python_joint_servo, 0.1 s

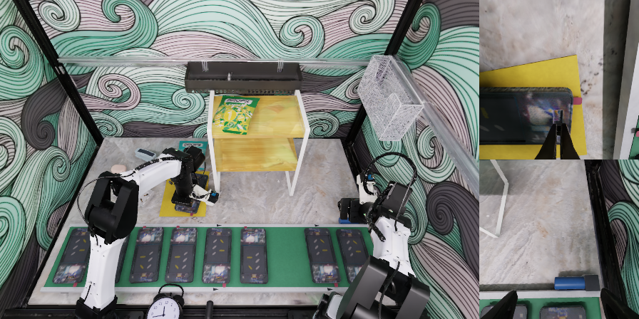R joints -32 75 46 -24 -22 -25, 315 -433 142, 69 1 -72, 0 -100 -1, 89. L joints -25 127 100 -64 0 75, 377 121 41, -2 2 -100, -98 19 2, 4. Camera -130 -60 887, 65 -1 -76, 0 -100 1
right.servo_j([-0.566, 1.303, 0.805, -0.417, -0.383, -0.435])
right.gripper.move(0.089)
left.servo_j([-0.434, 2.224, 1.747, -1.124, -0.001, 1.303])
left.gripper.move(0.004)

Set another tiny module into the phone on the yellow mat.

left.servo_j([-0.434, 2.224, 1.747, -1.123, -0.001, 1.304])
left.gripper.move(0.001)
